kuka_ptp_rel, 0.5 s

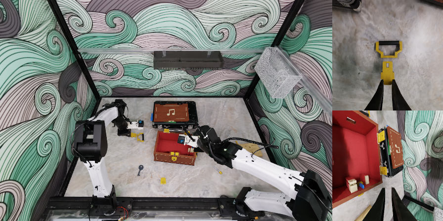R joints 45 70 45 -16 19 -53, 289 -95 180, 75 27 -60, 65 -14 75, 15. L joints -1 113 82 -57 10 81, 375 269 58, 5 -18 -98, -99 -13 -2, 17. Camera -139 40 871, 65 1 -76, 0 -100 0

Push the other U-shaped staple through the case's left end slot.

R: GRIP(15.5)
L: PTP_REL {A1 -0.06, A2 -0.11, A3 -0.19, A4 0.08, A5 -0.01, A6 0.02}
L: GRIP(0.0)
